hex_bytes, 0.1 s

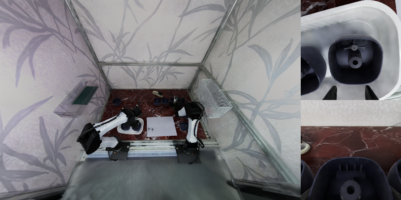R 305 824 651, -2 31 95, 100 -1 3, 84. L -136 766 310, 2 100 8, 96 0 -29, 38. Camera 867, 2 78 63, 100 -2 0

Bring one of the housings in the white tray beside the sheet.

7FE7FF80580080080000080080080080080080097F
